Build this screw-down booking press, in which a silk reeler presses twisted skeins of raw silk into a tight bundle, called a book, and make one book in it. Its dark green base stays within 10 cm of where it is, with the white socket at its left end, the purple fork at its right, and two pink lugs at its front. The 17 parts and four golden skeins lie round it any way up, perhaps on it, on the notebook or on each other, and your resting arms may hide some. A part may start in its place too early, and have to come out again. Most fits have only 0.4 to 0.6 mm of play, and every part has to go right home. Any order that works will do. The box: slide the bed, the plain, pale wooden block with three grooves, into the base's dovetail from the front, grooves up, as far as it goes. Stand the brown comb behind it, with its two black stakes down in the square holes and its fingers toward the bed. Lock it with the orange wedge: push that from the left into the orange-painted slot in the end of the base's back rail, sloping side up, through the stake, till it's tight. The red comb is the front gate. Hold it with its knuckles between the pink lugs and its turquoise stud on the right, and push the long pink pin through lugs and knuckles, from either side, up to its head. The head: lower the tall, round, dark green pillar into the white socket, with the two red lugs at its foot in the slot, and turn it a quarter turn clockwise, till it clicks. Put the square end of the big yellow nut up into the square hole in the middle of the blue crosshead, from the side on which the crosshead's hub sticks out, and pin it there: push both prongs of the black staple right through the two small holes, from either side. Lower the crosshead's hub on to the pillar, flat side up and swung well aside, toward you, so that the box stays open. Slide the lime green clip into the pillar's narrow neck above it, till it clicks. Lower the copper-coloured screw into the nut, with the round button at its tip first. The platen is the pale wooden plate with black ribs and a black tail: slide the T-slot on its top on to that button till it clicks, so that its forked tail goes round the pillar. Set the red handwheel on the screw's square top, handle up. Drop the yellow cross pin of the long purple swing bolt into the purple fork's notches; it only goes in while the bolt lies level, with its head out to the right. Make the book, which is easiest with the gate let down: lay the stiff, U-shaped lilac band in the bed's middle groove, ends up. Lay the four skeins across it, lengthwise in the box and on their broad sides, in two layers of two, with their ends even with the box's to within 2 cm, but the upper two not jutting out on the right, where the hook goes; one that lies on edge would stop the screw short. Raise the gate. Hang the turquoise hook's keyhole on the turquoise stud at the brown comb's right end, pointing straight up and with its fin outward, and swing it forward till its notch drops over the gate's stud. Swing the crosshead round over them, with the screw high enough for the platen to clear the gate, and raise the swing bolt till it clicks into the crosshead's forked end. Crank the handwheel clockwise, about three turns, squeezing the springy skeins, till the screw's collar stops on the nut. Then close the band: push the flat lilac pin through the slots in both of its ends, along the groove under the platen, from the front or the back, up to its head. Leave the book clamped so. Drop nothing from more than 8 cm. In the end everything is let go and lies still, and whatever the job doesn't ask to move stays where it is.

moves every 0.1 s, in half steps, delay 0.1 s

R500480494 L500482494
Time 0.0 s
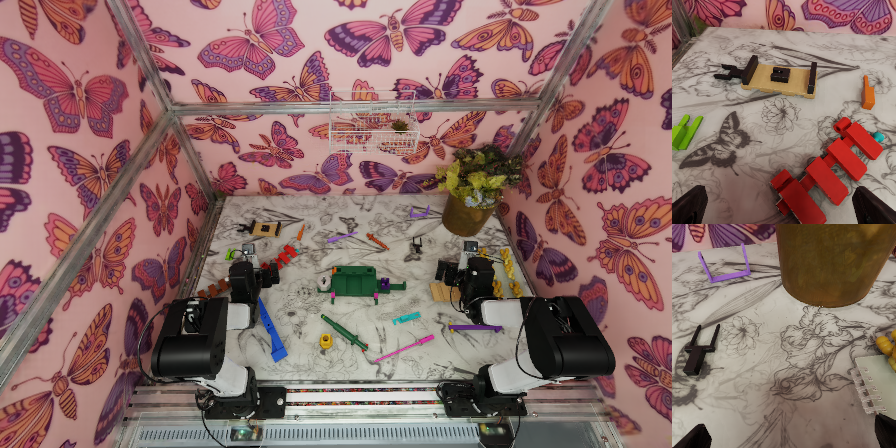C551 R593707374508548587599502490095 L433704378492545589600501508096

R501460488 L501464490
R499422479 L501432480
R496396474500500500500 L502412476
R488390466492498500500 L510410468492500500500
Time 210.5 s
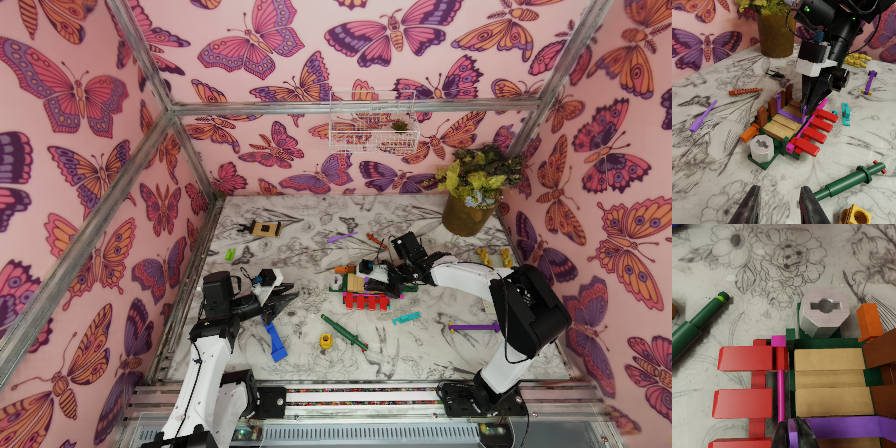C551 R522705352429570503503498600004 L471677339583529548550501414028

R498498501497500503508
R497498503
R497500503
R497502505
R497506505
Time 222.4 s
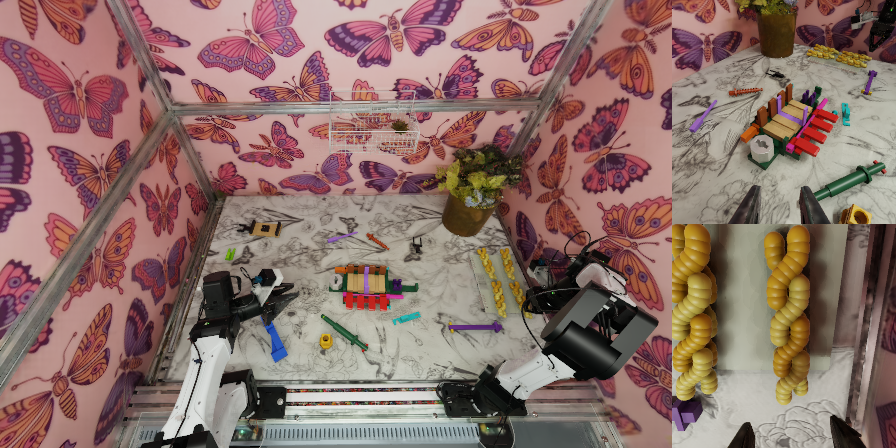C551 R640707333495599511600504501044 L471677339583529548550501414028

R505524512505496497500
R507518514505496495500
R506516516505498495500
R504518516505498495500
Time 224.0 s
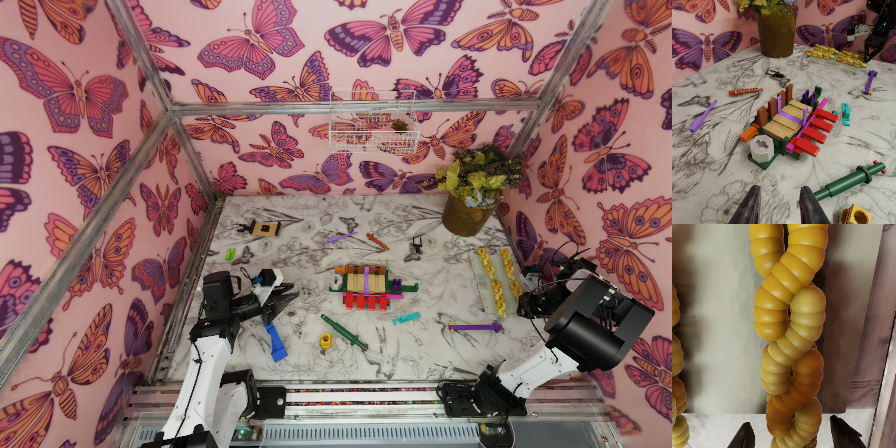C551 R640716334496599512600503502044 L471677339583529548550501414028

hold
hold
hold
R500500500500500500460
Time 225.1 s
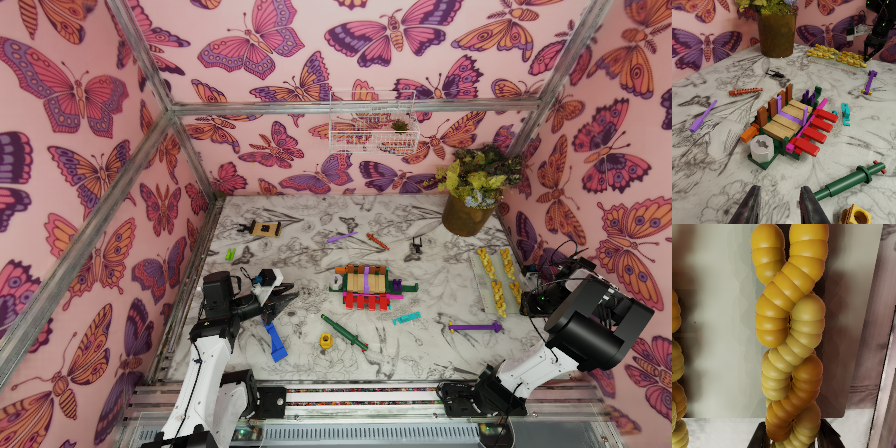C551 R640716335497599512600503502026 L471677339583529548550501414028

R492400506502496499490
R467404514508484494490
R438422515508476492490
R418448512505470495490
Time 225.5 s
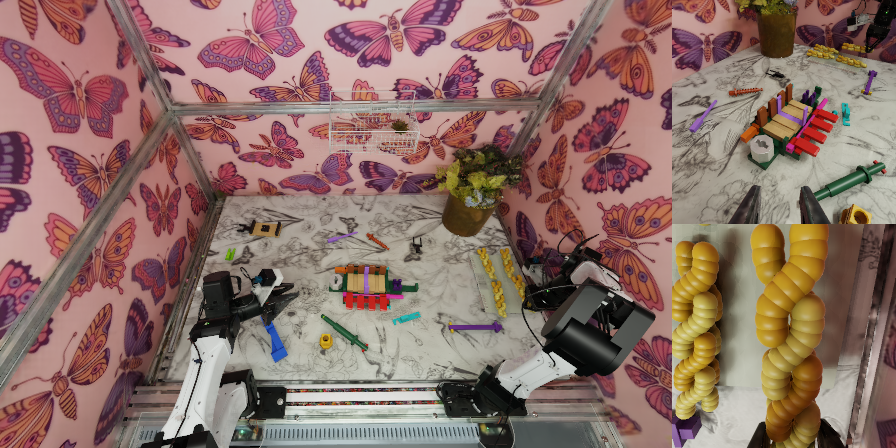C551 R638706337497599512600502507026 L471677339583529548550501414028

R413468511503470497490
R413478509503470497490
R417480510505470495490
R418476512508470494490
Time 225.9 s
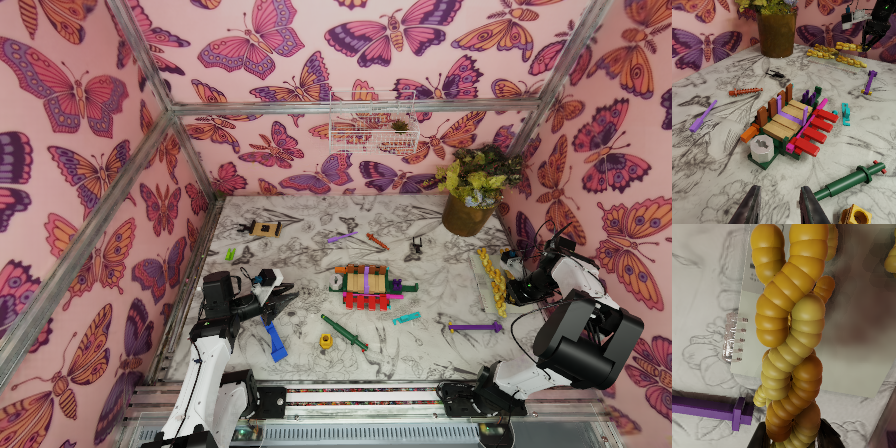C551 R624702339495599512597502525026 L471677339583529548550501414028

R422474515508472492490
R424476516508472492490
R422476515508472492490
R422478515508472494490
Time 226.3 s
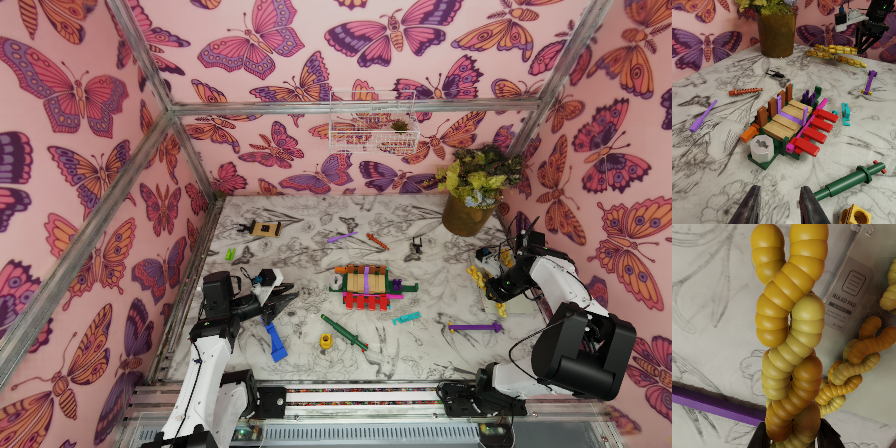C551 R610700342495599513590499543026 L471677339583529548550501414028

R424478516510474494490
R426478516510474494490
R425476518510474492490
R427474518510474492490
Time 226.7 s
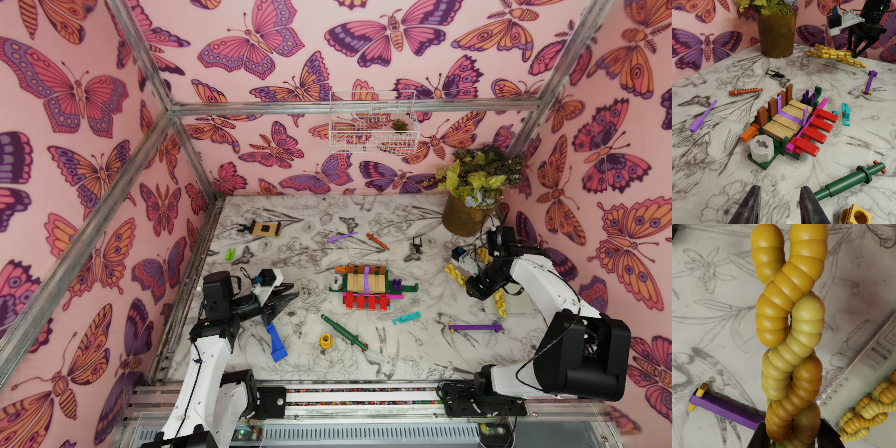C551 R596699345494599514581497559026 L471677339583529548550501414028

R426472524512474493490
R427468529514476493490
R427464535516476496490
R425468536516474496490
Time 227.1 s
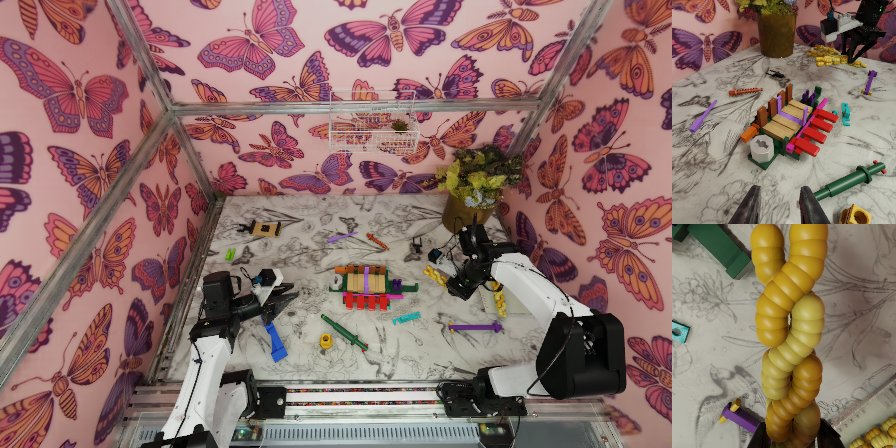C551 R583698346494599514569493572025 L471677339583529548550501414028

R422470538514474495490
R422470538514474495490
R420468539514474495490
R420468539515474498490
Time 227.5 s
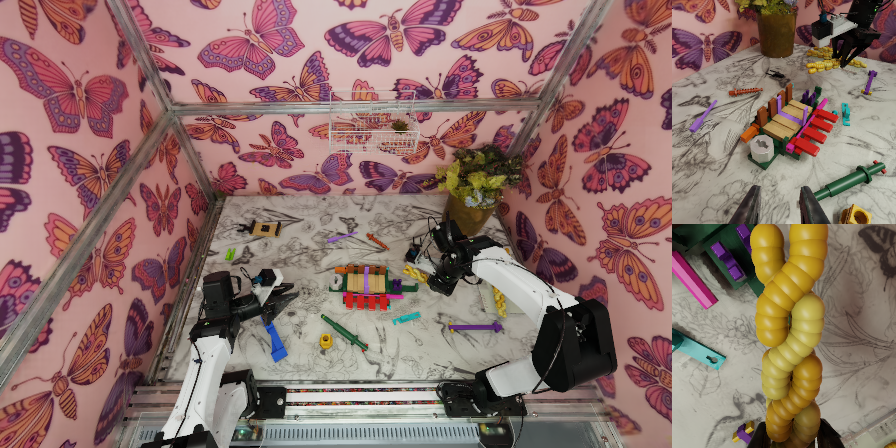C551 R570696349494599516555490583025 L471677339583529548550501414028

R420470537513472497490
R421470535513472497490
R418470537513470497490
R419470533513468497490
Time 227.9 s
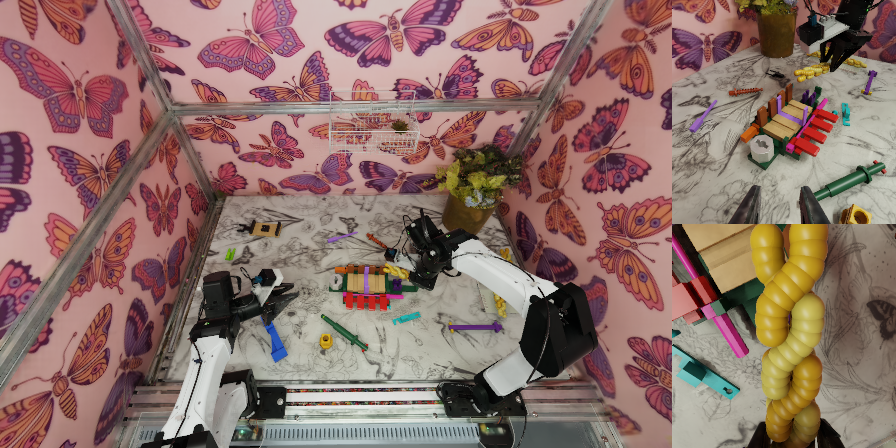C551 R556694353493598517541487590025 L471677339583529548550501414028

R417470532513468497490
R417470532512466495490
R422470532511468497490
R446474525511476497490
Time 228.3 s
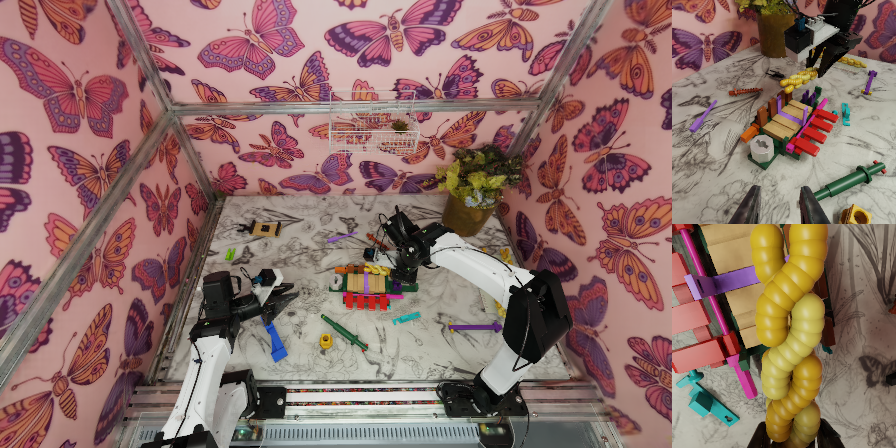C551 R543693357491598519525484596025 L471677339583529548550501414028

R460486519509480498490
R466494518509482498490
R462496521509482498490
R461496523510484501490
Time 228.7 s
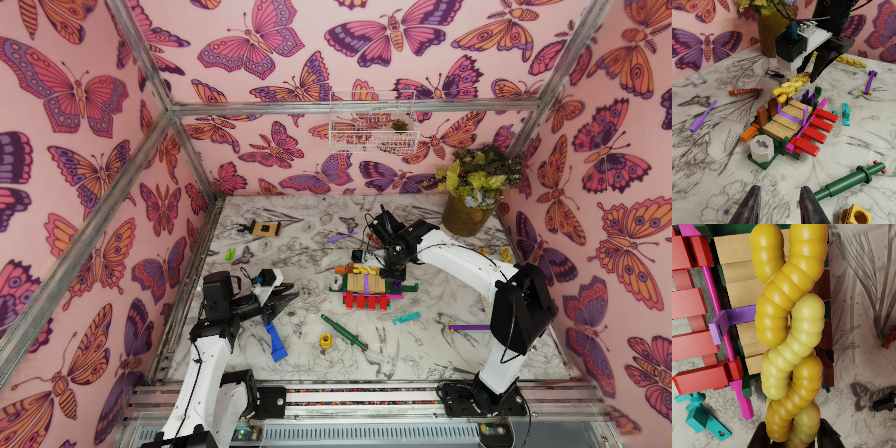C551 R536693358492598518515483597025 L471677339583529548550501414028

R469494523512488503490
R480494522512494503490
R486496521511496505490
R489502520510496502490
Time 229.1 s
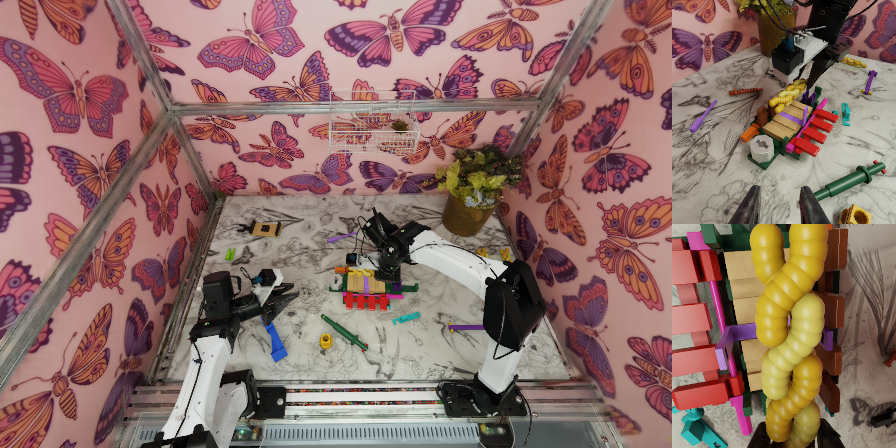C551 R533695359491598518510483598025 L471677339583529548550501414028

R490508516508496502490
R493514513506498501490
R495510511506498501490
R495502511506498501490
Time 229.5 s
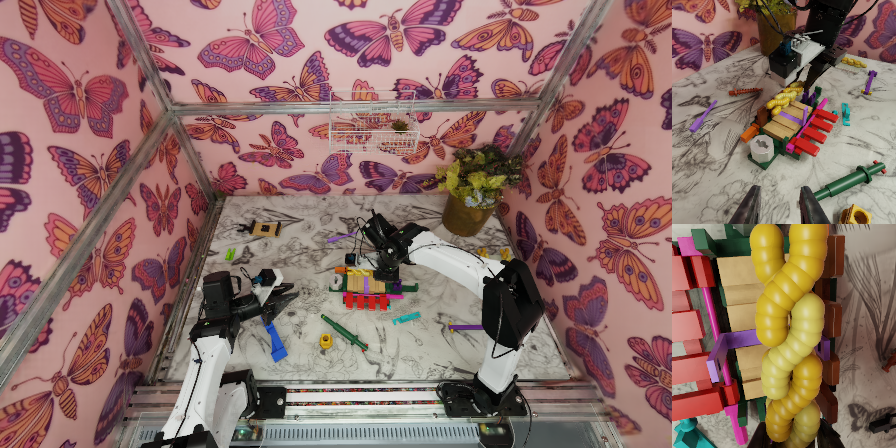C551 R533697360491598519510482598025 L471677339583529548550501414028

R495496511508498502490
R495494511508498502490
R495496511506498501490
R495494511506498501490
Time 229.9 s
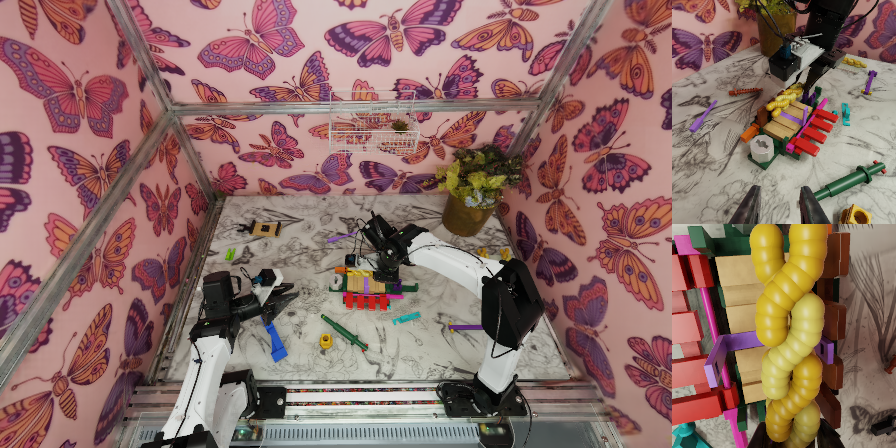C551 R532698360491598519510481598025 L471677339583529548550501414028

R496494509506498501490
R496494507
R497496503
R500496502
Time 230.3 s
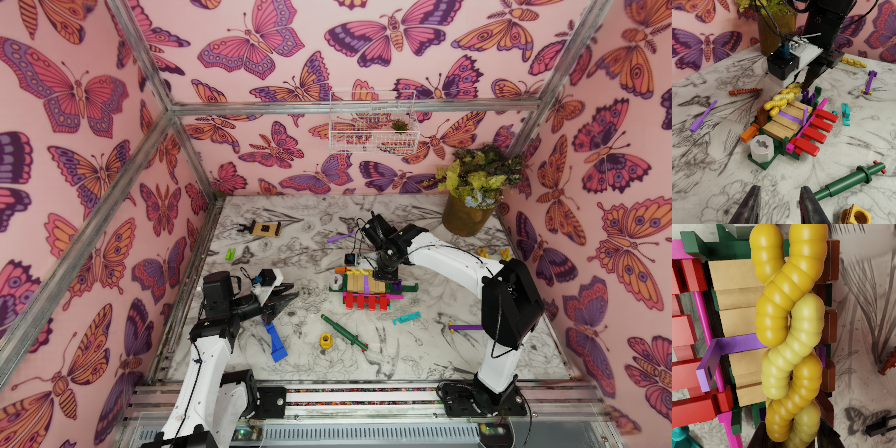C551 R532698361490597521509479597025 L471677339583529548550501414028

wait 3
R503504497
R508512494
R506524493502502500490
R505528497
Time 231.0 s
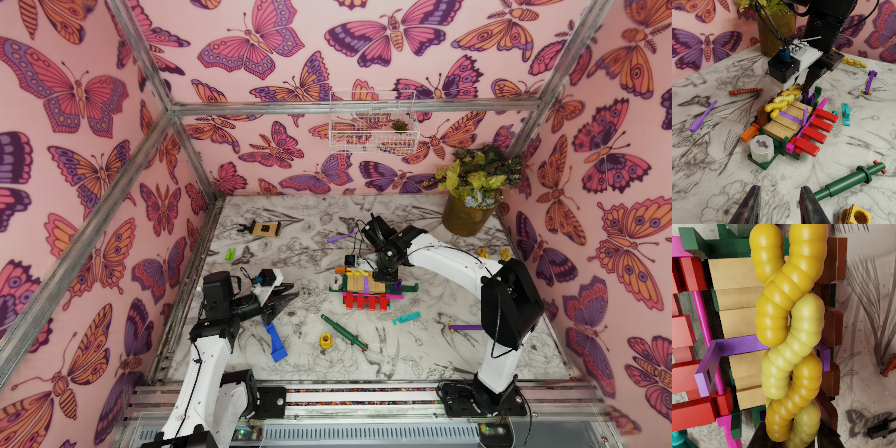C551 R532700360491597521509480598025 L471677339583529548550501414028

R499524504503504503490
R494518509505504503490
R494514509505504503490
R496518507503506503490
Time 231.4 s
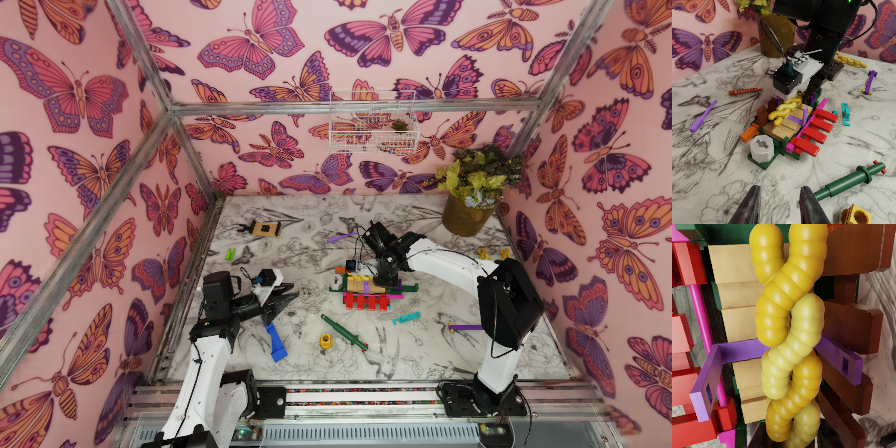C551 R533704360491597521509479597025 L471677339583529548550501414028

R499520506500508502490
R499520506500508502490
R498524508500510500490
R500528506498510500490
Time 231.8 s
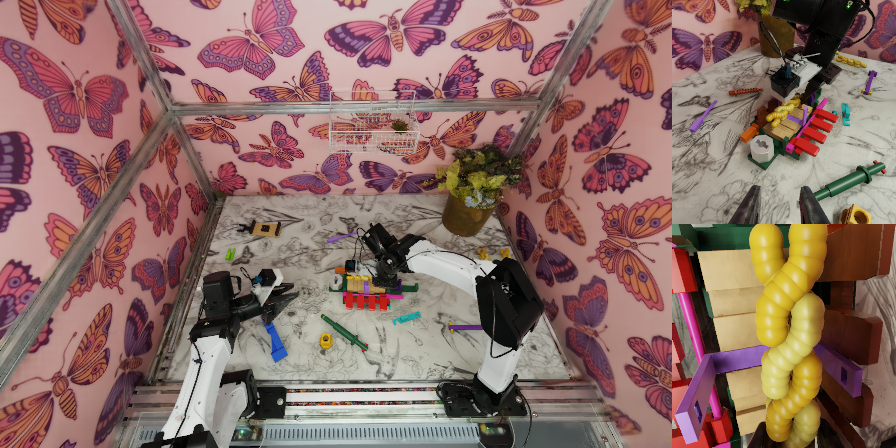C551 R532705361490597523510478597025 L471677339583529548550501414028

R501528504498510500490
R501520502498508500490
R502514500498508500490
R502512500498506500490
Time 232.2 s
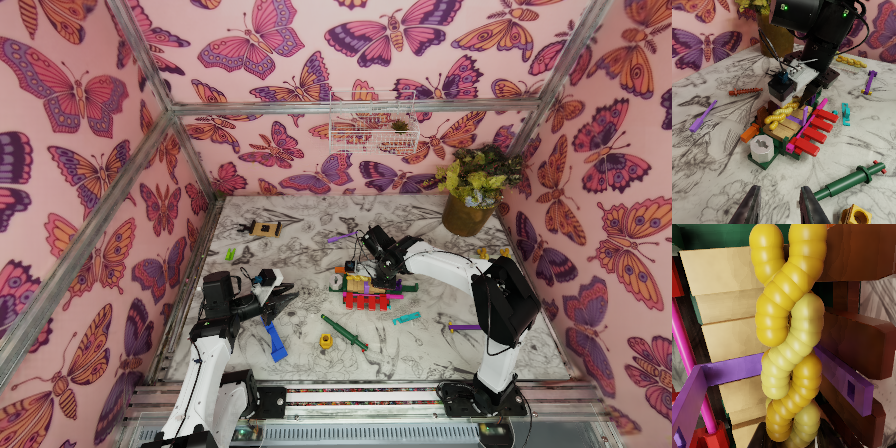C551 R532707361491597524512478597025 L471677339583529548550501414028

R502512500498506500490
R502512500496506499490
R502510499
R502506499
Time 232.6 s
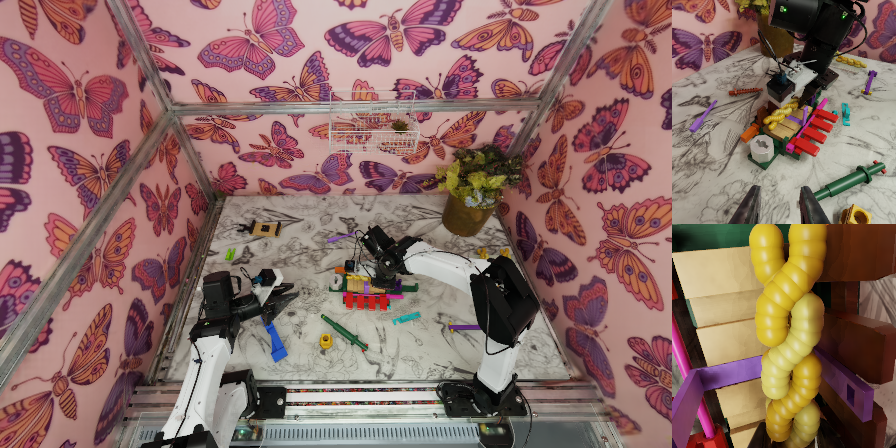C551 R532708361491597523514478597025 L471677339583529548550501414028

hold
hold
hold
R500498500500500500514
